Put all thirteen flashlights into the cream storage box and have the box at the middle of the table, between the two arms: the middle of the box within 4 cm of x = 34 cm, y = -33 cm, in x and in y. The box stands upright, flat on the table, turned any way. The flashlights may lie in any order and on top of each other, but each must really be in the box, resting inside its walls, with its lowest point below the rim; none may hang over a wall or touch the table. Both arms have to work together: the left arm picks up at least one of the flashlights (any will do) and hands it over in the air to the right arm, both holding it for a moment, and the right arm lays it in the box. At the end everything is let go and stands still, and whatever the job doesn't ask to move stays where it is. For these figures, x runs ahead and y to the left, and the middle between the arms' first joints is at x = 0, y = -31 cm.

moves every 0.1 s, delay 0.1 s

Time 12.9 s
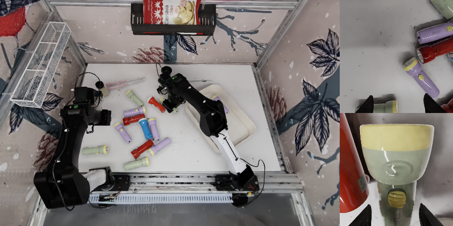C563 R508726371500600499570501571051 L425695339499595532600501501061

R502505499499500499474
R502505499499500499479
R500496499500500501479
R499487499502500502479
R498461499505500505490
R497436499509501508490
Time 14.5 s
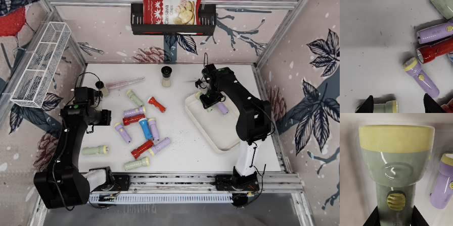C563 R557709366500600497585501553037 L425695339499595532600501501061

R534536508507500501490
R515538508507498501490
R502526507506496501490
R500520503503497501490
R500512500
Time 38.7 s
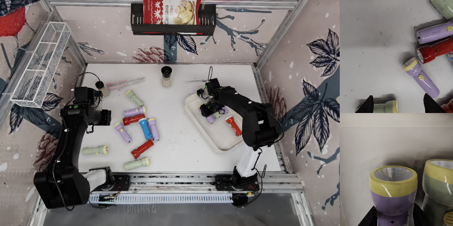C563 R555725365491599511585502552045 L425695339499595532600501501061

R499497502
R499497501
R499497501
R499498500
hold
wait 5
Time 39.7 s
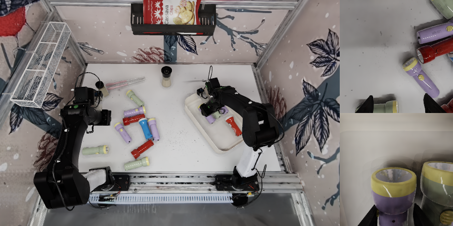C563 R555725366491599513585501552045 L425695339499595532600501501061

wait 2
R501492498
R501484497498500499500
R501461494
R499440493497501499500
R482435484496503498500
R466441474495505497500
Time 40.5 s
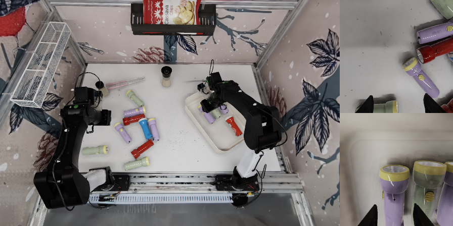C563 R554711367490598515585500553045 L425695339499595532600501501061

R444470465494507497500
R434494465495510497500
R431512467495514497500
R431520472496516498500
R432527474495518497500
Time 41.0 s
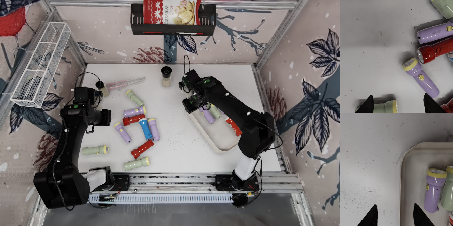C563 R526698356489598517585500552045 L425695339499595532600501501061

R433528473495518496500
R435526475496518496500
R439524475497517496500
R451523479497516496500
R460522484497514495500
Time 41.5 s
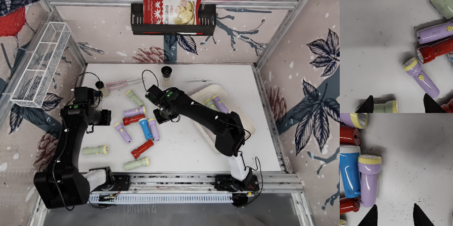C563 R494704344491598515591502542045 L425695339499595532600501501061

R475519491498512496500
R484517497499510496500
R497515499498507496500
R502514502499505496500
R505515501499504495500
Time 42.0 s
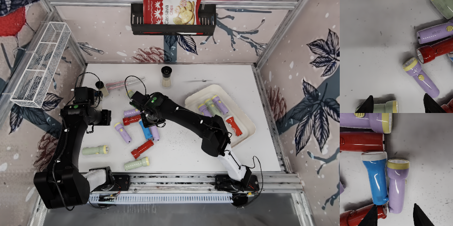C563 R482706340490598516594504533045 L425695339499595532600501501061

R505515501499503495500
R505515501498502495500
R505515501498502495500
R505514501499502495500
R504509501499501497500
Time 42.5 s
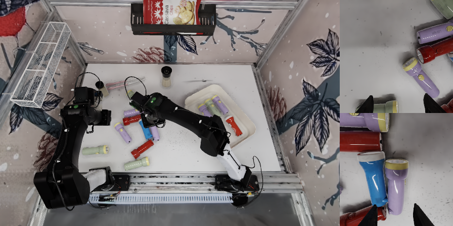C563 R483708340493599515595502532045 L425695339499595532600501501061

R502503501
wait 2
R498504504501501501500
R495510506502501502500
R495517507502501502500
R495525507
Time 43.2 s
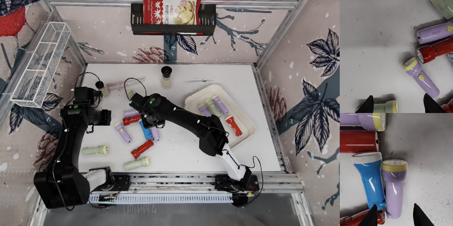C563 R483710341494599515595501531045 L425695339499595532600501501061

R497530505
R497530504
R498530503
R499529503
R501526501500501500500
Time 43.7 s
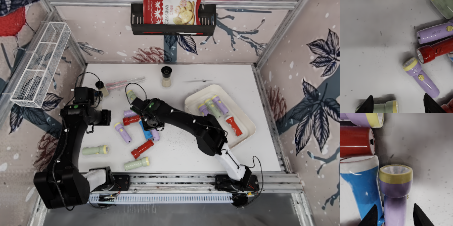C563 R482720341495599515595500531045 L425695339499595532600501501061

R503522499499501499500
R502515500
R502510500
R501508500
R501507500
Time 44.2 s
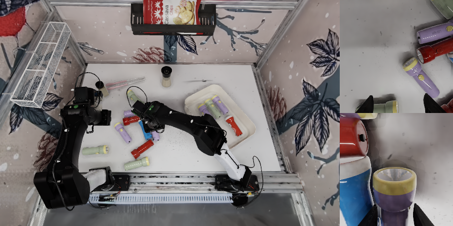C563 R483725341495599515595500530045 L425695339499595532600501501061

R502507500
R502507500
R502506500
R501504500
hold
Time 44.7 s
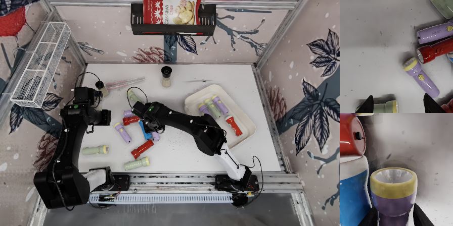C563 R483726341496599515595500530045 L425695339499595532600501501061

hold
hold
hold
hold
R500500499499500500470
R500500499499500500470
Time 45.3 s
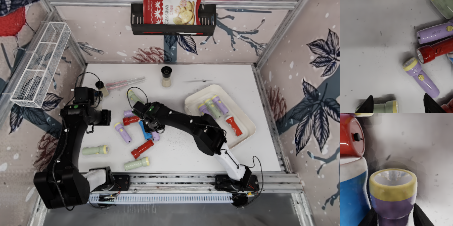C563 R483726341495599515595500530041 L425695339499595532600501501061

R500500499500500500478
R500500499500500500479
R500500499500500500479
hold
R501500499
R502492499499500499490
R502483498
R513464502499498499490
R522446506499497500490
R541439516500494503490
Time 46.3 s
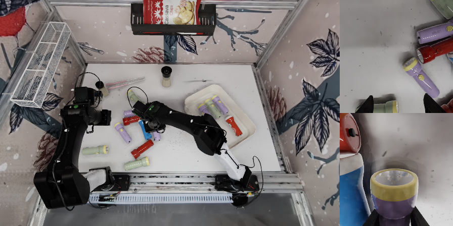C563 R485725341499599513595498530037 L425695339499595532600501501061

R555431524502491506490
R568434526503488507490
R572444524503486505490
R571457522502483504490
R568464521502481504490
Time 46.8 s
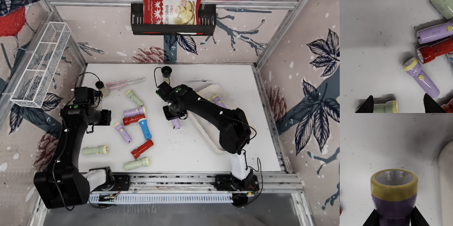C563 R512707351496599513594500533037 L425695339499595532600501501061

R565478526505481505490
R562489531509481506490
R542515529510483505490
R522534527512485505490
R503540517510487505490
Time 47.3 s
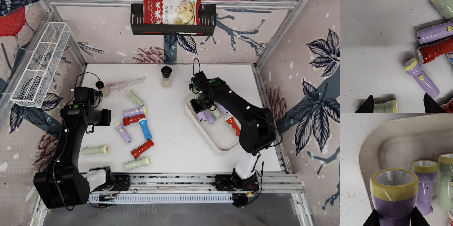C563 R542710361495599511590500543037 L425695339499595532600501501061

R493537510507489504490
R491524509505493504490
R492516507503495503490
R493505504502496503490
R494498502502497503490
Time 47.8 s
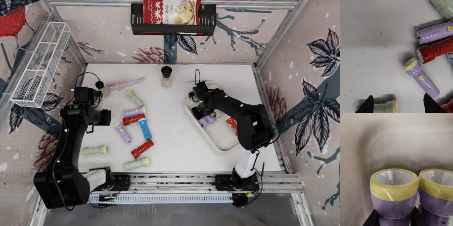C563 R544725360494599511587500550037 L425695339499595532600501501061

R494496502502497503514
R494496501501497503508
R494495502502497503506
R494495501501497503500
R494495501501497502500
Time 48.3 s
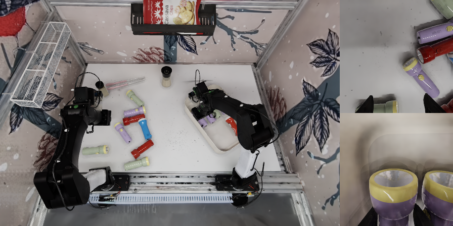C563 R544726360494599512586500550045 L425695339499595532600501501061

R494495502501497502500
R495495502502498502500
R497495502
R497495503
R498496502
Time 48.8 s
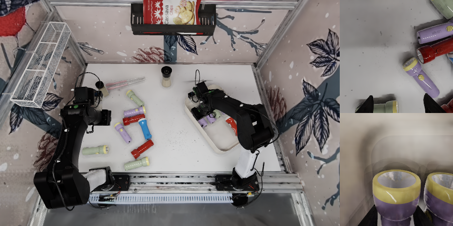C563 R544726360492599512586501552045 L425695339499595532600501501061

R499496502
R499496501
R499496501
R500496501
R500497500
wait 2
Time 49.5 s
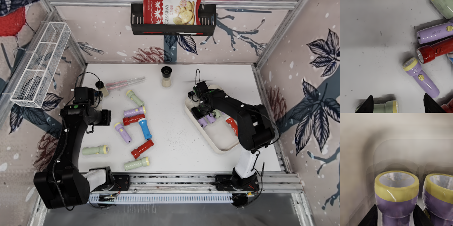C563 R543724361491599513585501552045 L425695339499595532600501501061

hold
hold
R501493498 L505500502500498501473
R501485497498500499500 L511501503501496502473
R508464496497500499500 L533502506503493502486
R513446495496500500500 L550503509504489502500
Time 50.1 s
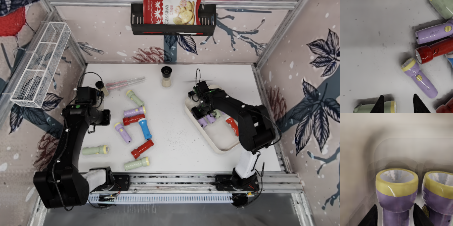C563 R543723360492599512585501552045 L428695339498595532600502501035

R536448501496500503500 L566505509505485500500
R558461503494500506500 L570507510505480498500
R579482504492499505489 L572508510505477497500
R581494504491497505489 L573504513507475496500
R573497504493494505494 L574500514508475495500
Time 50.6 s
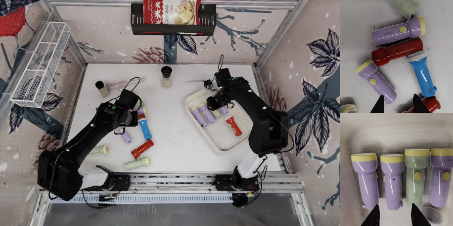C563 R563706364487598512588506548037 L459699340496595532600503506035

R567498507494493506500 L574500513508475495500
R556503507494492505500 L573502511507476496500
R548506506494492504500 L572504509506477497500
R531507503495493504500 L569505507504478498500
R519506502496494503500 L566506505504479500500
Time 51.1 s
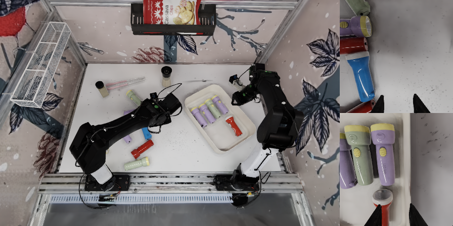C563 R591703370483598511587510548035 L494701344495593537597495526035

R507506500496495503500 L564506503503480501500
R502507500496497502500 L562508501503481503500
R500507499496498502500 L553508500503482503500
R499508499496499502500 L543508500502484504500
R499508499496499502500 L526507499501487504500
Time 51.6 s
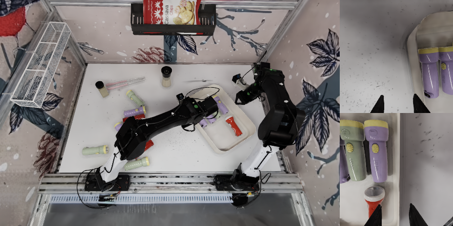C563 R594703371482598510585510552035 L528703347494592540590487543035

R499507499496499502500 L517505500502490504500
R499508499496499502500 L507505500502492504500
R499507499497500502500 L507505501502494503500
R499504498 L500506500501496504500
L495507498501498505500
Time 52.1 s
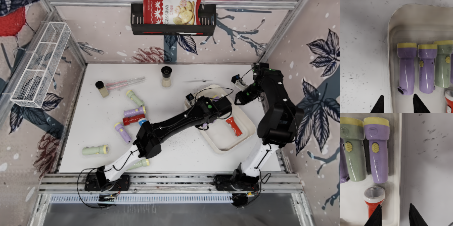C563 R594705371481598507584512552035 L540703349495591542584481551035

L491508496500499507500
L491507497500499506500
L493504498501499505500
L494503498501499505500
L495504498501500504500
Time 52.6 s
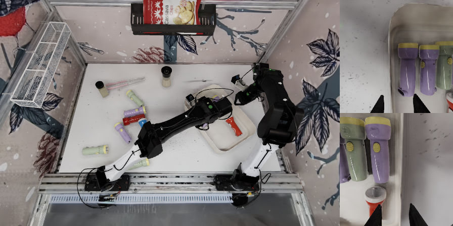C563 R594705370480598507584513552035 L539704349493591542584483552035

L496504498500500503500
L498504500
L499500501
hold
hold
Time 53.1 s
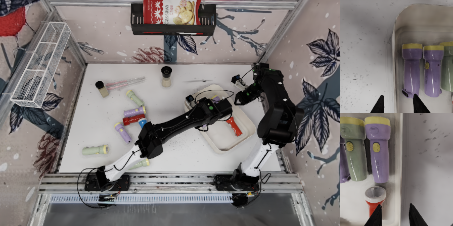C563 R594705370480598507584513552035 L538704348490590542584485552035

hold
R500507501 L500507501
R500515501 L500513501
R500525501 L500523502
R500534500 L502523503
R500531502 L505514505503500495500
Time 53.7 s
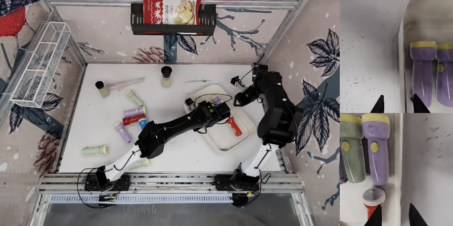C563 R594708370480598507584513552035 L536714347485591539585492552035

R500527504 L508502506504500492500
R501517505501500500466 L510488507505500491465
R501511504501500500466 L509481506504500492465
R500507502501500500487 L504479504503500494486
R501507501 L500480502502499496500
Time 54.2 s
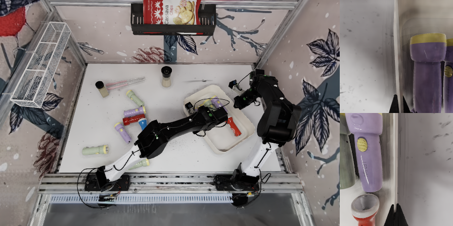C563 R594715370480598506584514553002 L537722348487591541585489552002

R501507501 L500480502502499496500
R501507501 L500480502502499496500
R501507501 L500480502502499496498
R501507501 L501481501502499496498
R501501501 L501475501502499496498
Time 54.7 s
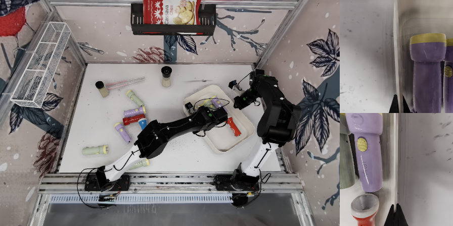C563 R594715370480598506584514553002 L537722348487591541585489551003

R501495502 L501470501502499496498
R497484501 L496458503502500496498
R492472501500503499499 L491447504502501496498
R481472501501505499499 L479449508503503495498
R473474502502507498499 L470454513504505494498
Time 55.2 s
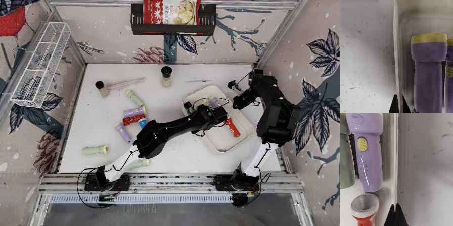C563 R591713368478597503583517553002 L534719346486592538585492551003

R474479503504508497499 L470462515506506493498
R476483502505510496499 L473467518507507493498
R478486502505511496499 L476473520507508491498
R482488504505510495499 L480476520507508491498
R479488505505510495499 L477476522507508491498
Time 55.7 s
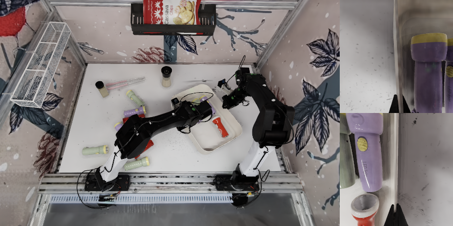C563 R575710366476597502586520548002 L517714347486592536588495547003

R477488505506511495499 L476476523507508491498
R481488505506511495499 L479476522507508491498
R480488504506511495499 L477476522507508491498
R479487505507511494499 L477477524508509491498
R482488505507511494499 L481477523508508490498
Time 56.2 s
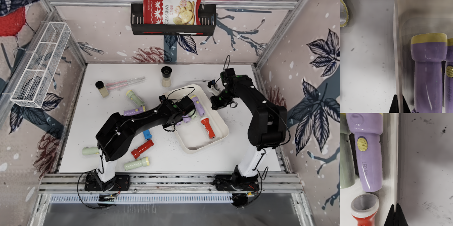C563 R560710364476597502589521541002 L501713349488593536592496540003

R480488506507511494499 L479477524508508490498
R479488506507511494499 L478478525508509490498
R484488506507511493499 L483479525508508490498
R486495507507510493499 L485485525508508490498
R488503508507510493499 L488494525508507489498
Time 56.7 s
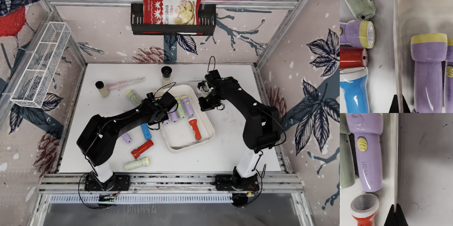C563 R545710362476597503592521533002 L485713352491593536595497532003

R496511509507508493499 L497502523508506489498
R503518510506506494499 L505507520507504490498
R510515513506505494499 L512504519507502490498
R513512514506504494499 L515500519507502489498
R514509513505504494499 L515497518506502490498
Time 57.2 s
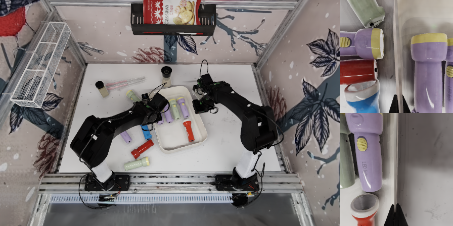C563 R540714361477597506593520530002 L479718353493592538596496528003

R515507511504504493499 L516496517504502490498
R515506510503504493527 L517495515503502490526
R515506510503504493527 L517495515503502489526
R514505508503503494518 L516495514504502490518
R509503505502502495500 L514496511503502493500
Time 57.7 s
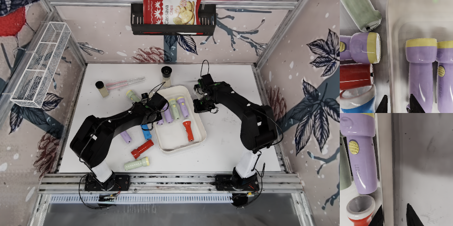C563 R541716363479597509594518528028 L480717355497591541596490528027

R507502503502501496500 L509498508501501496500
R506501502501501496500 L507499506501501497500
R504495501 L505494505
R501488500 L504491503
R500475499 L502479501
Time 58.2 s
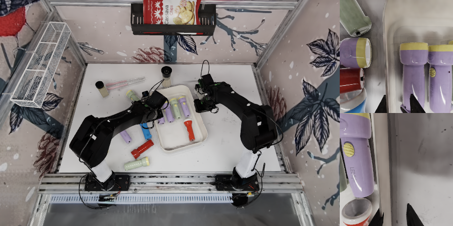C563 R544716364484598511595513527028 L483716358502591542595485527027

R498463499 L501468500
R496462500 L500469499
R496467497500499503500 L499472498
R496476494499499503500 L498483496
R496481494499499503500 L495495493498501503500
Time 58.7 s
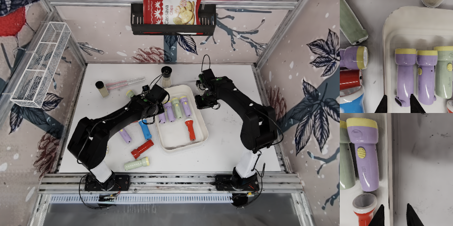C563 R545709365486598511596510526028 L485705360505589545595481527027

R495482496501499504500 L493504490496500504500
R494482498502499504500 L493505490496500504500
R494483499502499504500 L493504491496500504500
R494483499502499504500 L493504492497500504500
R494484500502499504500 L495503493498500504500
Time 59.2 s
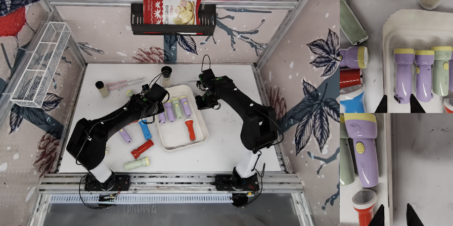C563 R545709364487599509596510526028 L485705359505590544595482527027

R495487500502499504500 L496502496499500503500
R495493499501499503500 L496501498
R496499498 L497500500
R497502499 L498500500
R498502499
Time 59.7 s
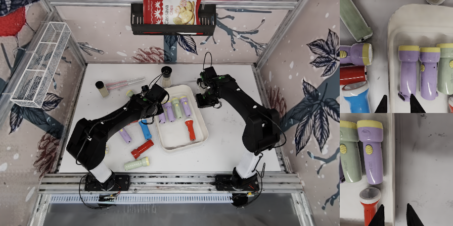C563 R544704364484598512596512527028 L483705358503591542595485527027

R499502500
R500502500
R500502500
R500502500
R500502500
R501502500
R501502500
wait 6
L494497494498500500533
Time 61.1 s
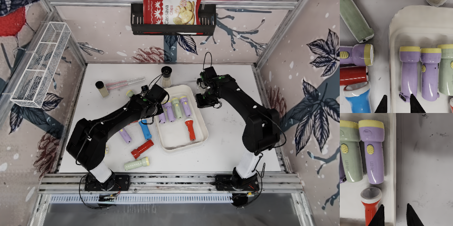C563 R544704364484598512595513527028 L483705358502591542595485527027

L488495487496500501533
L472495469491496501518
L457498454486492501500
L445508443481486501500
L439515441479481501500
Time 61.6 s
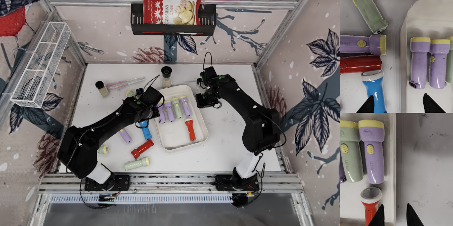C563 R544704364484598512595513527028 L475702349500592538594487530059

L443522443479479502500
L447524446480479502500
L457521455483481501500
L463517463486483501500
L476512474490488500500
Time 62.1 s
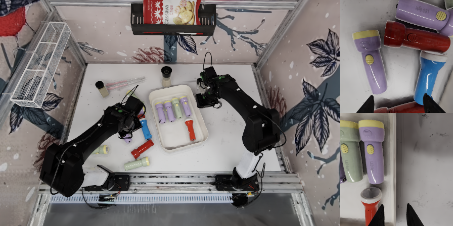C563 R544704364484598512595513527028 L454708332491598520585497553059

L484509482493491500500
L492506488494494499500
L495504491495495499500
L497503493495496499500
L497503493495497499500
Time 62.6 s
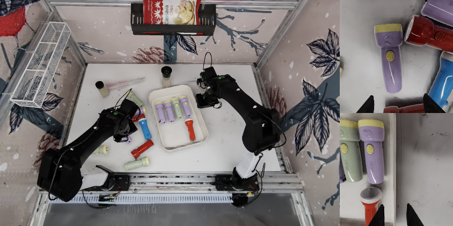C563 R544704364484598512595513527028 L450710328489598516581500559059

L497503493495497499500
L497503493495497499500
L498503494496497500500
L499502495497498500500
L499502497
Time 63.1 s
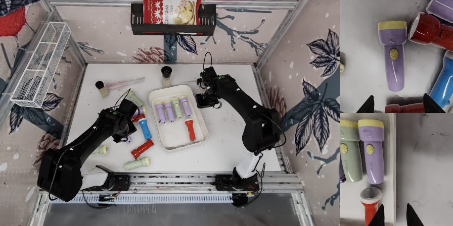C563 R544705364484598512595513527028 L449711326490599513579501561059

hold
hold
hold
hold
hold
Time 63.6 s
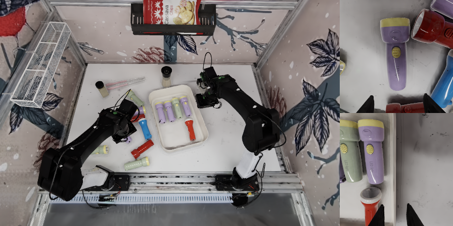C563 R544705364484598512595513527028 L449711326489599511579502562059

hold
L501505506502500499500
L502511510504500498500
L502525512506500498500
L503536513506500498500
L502537510504501499500
L502532509503501499500
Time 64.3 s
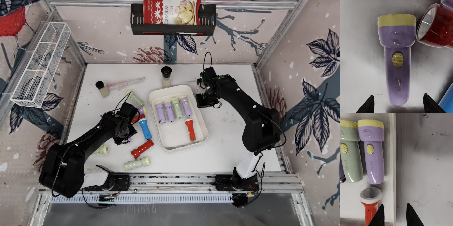C563 R544705364484598512595513527028 L448720326489599511578501563059

L502522507503501499500
L501515504502501499500
L501508502502501500460
L500504501501501500460
L500502501501502500474
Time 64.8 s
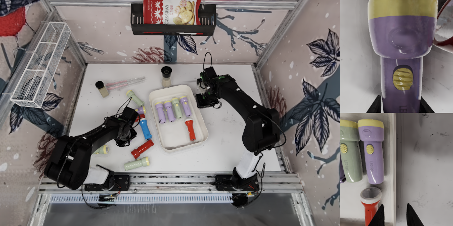C563 R544705364484598512595513527028 L448728326489599510578502563039

L500501500500502500479
L500494499500502500479
L499486498499502501479
L506464496499503497490
L512443497499505494490
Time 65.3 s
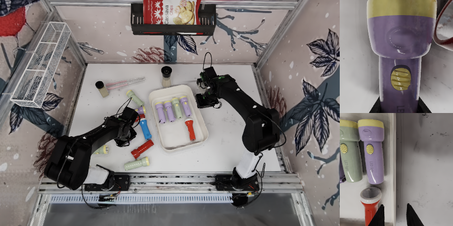C563 R544705364484598512595513527028 L447727325489599508578504563037

R499500500 L542433506503512479490
R498500500500500501500 L566436508504519466490
R489494496499501509534 L585448508507526458490
R480488492499502516534 L596453510512530453490
R459470481497504534518 L600451514519532452490
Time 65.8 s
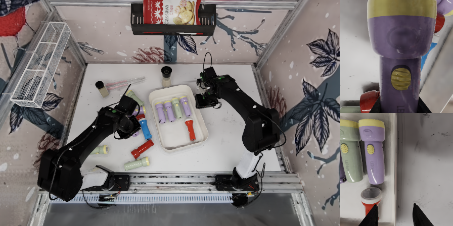C563 R543705364482598511595515527053 L464707328520597512582477552037

R442450473497506550500 L602444521526531449490
R434432467497507560500 L597443520530528451490
R431423467497508564500 L591446517530525454490
R440432472495507556500 L574455512526519462490
R450443477494505547500 L560461510521514469490
